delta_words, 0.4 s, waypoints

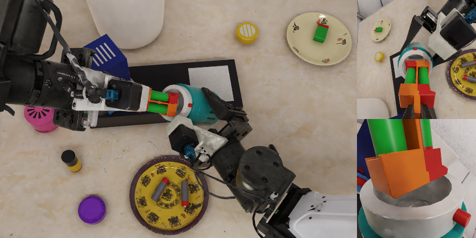R 38 582 285, -51 9 86, 63 -65 44, 66. L -68 479 252, 72 66 21, -14 44 -89, 5. Camera 745, 2 91 42, 100 -2 0

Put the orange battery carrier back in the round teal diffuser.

R right 0 close 41 L right 4 down 3 away 3 ccw 1 tipright 1 close 5
